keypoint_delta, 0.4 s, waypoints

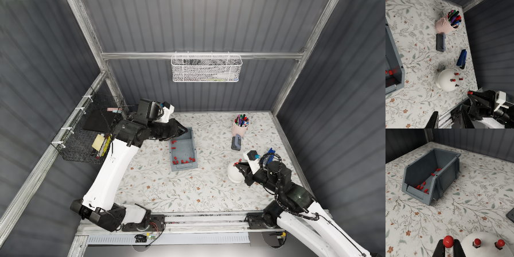R 207 667 331, -63 39 67, 75 8 65, 9. L -46 512 410, 69 59 41, 70 -69 -19, 26. Camera 887, -1 77 64, 100 1 0

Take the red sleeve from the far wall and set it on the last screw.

R517536491549547511546541500 L473490480501502494509497494
